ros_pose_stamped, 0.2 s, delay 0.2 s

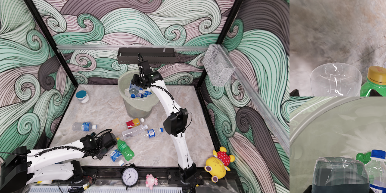R 510 -9 265, 56 45 -70, 5 -86 -51, 56. L 150 157 53, 36 -5 -93, 66 -70 29, 86. Camera -127 -71 879, 64 0 -76, 1 -100 0
right_pose: {position: {x: 0.5103, y: -0.0087, z: 0.2652}, orientation: {x: -0.920, y: 0.055, z: -0.287, w: 0.262}}
right_gripper: {position: 0.0565}
left_pose: {position: {x: 0.1503, y: 0.1568, z: 0.0528}, orientation: {x: 0.907, y: 0.379, z: 0.160, w: 0.092}}
left_gripper: {position: 0.0859}

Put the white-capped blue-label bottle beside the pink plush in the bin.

right_pose: {position: {x: 0.5104, y: 0.0021, z: 0.2420}, orientation: {x: -0.928, y: 0.055, z: -0.278, w: 0.241}}
right_gripper: {position: 0.0500}
left_pose: {position: {x: 0.1519, y: 0.1527, z: 0.0412}, orientation: {x: 0.911, y: 0.372, z: 0.148, w: 0.096}}
left_gripper: {position: 0.0861}
